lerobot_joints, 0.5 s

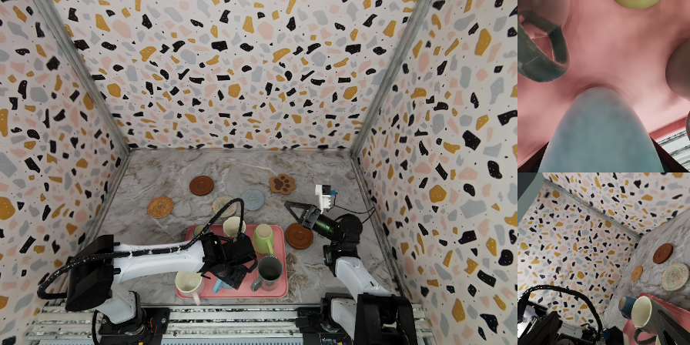R joints -3 62 17 58 -61 72, 266 -172 251, 52 85 11, 47 -17 -86, 91. L joints -70 94 64 -53 -7 -39, 127 20 71, 16 -7 -98, -50 -87 -2, 79. Camera -137 -56 886, 65 -2 -76, -1 -100 2
{"right_j1.pos": -2.8, "right_j2.pos": 62.2, "right_j3.pos": 16.6, "right_j4.pos": 57.9, "right_j5.pos": -61.5, "right_j6.pos": 72.3, "right_grip.pos": 98, "left_j1.pos": -70.0, "left_j2.pos": 94.5, "left_j3.pos": 64.2, "left_j4.pos": -52.8, "left_j5.pos": -7.2, "left_j6.pos": -39.3, "left_grip.pos": 86}

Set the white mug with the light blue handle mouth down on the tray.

{"right_j1.pos": -2.8, "right_j2.pos": 62.2, "right_j3.pos": 16.6, "right_j4.pos": 57.9, "right_j5.pos": -61.5, "right_j6.pos": 72.3, "right_grip.pos": 100, "left_j1.pos": -70.1, "left_j2.pos": 96.5, "left_j3.pos": 61.6, "left_j4.pos": -46.8, "left_j5.pos": -6.7, "left_j6.pos": -39.4, "left_grip.pos": 48}
